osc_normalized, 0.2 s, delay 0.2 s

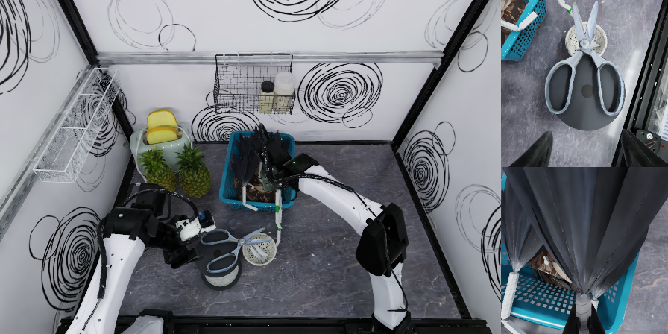R 428 -20 183, 55 7 -83, 19 -98 4, 9. L 187 207 220, 16 -50 -85, -95 -33 1, 66. Camera -123 60 929, 63 0 -78, -1 -100 0

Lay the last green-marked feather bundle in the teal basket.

[0.005, 0.030, -0.024, -0.006, -0.002, 0.002, 1.00, 0.000, 0.000, 0.000, 0.000, 0.000, 0.000, -0.39]
